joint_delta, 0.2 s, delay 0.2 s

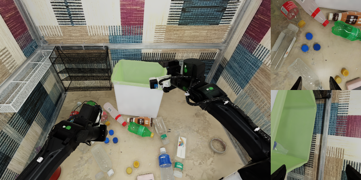R joints 25 90 97 -21 -2 -89, 448 -95 401, 86 44 -28, 27 9 96, 92. L joints -23 65 64 -59 1 -17, 255 193 204, 44 -21 -88, -15 -98 16, 40. Camera -64 62 804, 70 -5 -71, -5 -100 1

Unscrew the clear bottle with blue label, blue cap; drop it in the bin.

R500465472503501498501 L493459477494512493501
